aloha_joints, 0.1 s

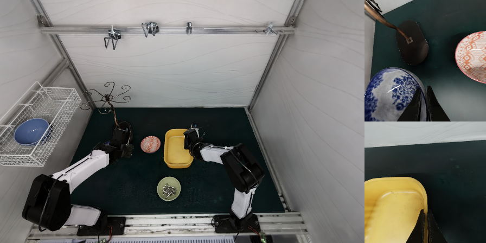R joints 31 104 55 7 21 25, 427 -121 66, 78 4 -63, -2 -100 -8, 6. L joints -18 80 50 -26 -19 -2, 346 253 108, 60 16 -79, -10 -96 -26, 8. Camera -136 -46 883, 65 -2 -76, -2 -100 1
[-0.313, 1.401, 0.864, -0.452, -0.340, -0.037, 0.09, 0.547, 1.821, 0.957, 0.117, 0.374, 0.434, 0.06]

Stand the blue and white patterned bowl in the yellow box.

[-0.414, 1.372, 0.948, -0.459, -0.325, 0.026, 0.00, 0.541, 1.834, 0.953, 0.156, 0.328, 0.469, 0.32]
